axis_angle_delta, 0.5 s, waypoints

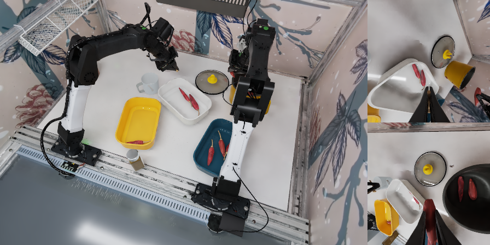R 480 -207 194, 23 39 -89, 23 -91 -34, 18. L 459 35 148, 31 -44 -84, 49 -69 54, 4. Camera -252 -246 842, 53 18 -83, 33 -94 0

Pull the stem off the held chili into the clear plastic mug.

right position: 4.7 -8.2 -4.3; rotation: -0.98 -0.18 0.10 19.4; gripper: 1.6
left position: -3.6 12.3 -3.9; rotation: 0.76 0.44 0.48 40.1; gripper: 0.0
